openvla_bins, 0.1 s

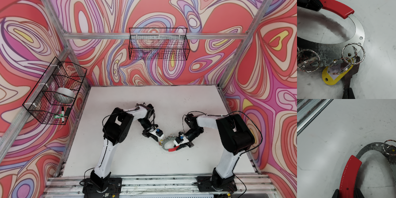R 172 296 848, -66 71 24, -51 -66 55, 18. L 52 264 902, 52 83 22, -69 55 -46, 0. Camera 880, 0 -63 -77

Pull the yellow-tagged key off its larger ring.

131 129 127 128 128 129 0 128 128 128 128 128 128 0
